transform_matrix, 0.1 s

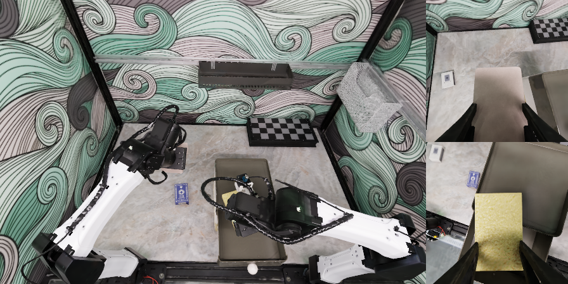R 117 -43 257, 44 19 -88, 36 -93 -3, 62. L 299 181 290, 62 -11 -78, -12 -99 5, 58. Camera -144 60 877, 66 -1 -75, 2 -100 2
right matrix: 0.824 0.360 0.438 0.117 0.304 -0.933 0.194 -0.043 0.478 -0.026 -0.878 0.257; gripper: 0.062
left matrix: 0.780 -0.118 0.615 0.299 -0.063 -0.992 -0.110 0.181 0.623 0.047 -0.781 0.290; gripper: 0.058

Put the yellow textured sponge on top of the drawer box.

right matrix: 0.812 0.394 0.430 0.140 0.332 -0.918 0.216 -0.043 0.480 -0.033 -0.877 0.270; gripper: 0.058
left gripper: 0.053
